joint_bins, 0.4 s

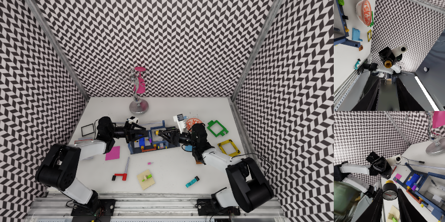R joints 24 82 34 43 -50 41, 289 -37 215, 28 96 -6, 66 -23 -71, 31. L joints -14 94 41 54 76 -105, 299 61 213, 0 -100 0, 26 0 97, 32. Camera -107 -60 880, 63 0 -77, 0 -100 -1

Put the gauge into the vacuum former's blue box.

130 148 165 68 152 113 57 128 128 128 128 128 127 92
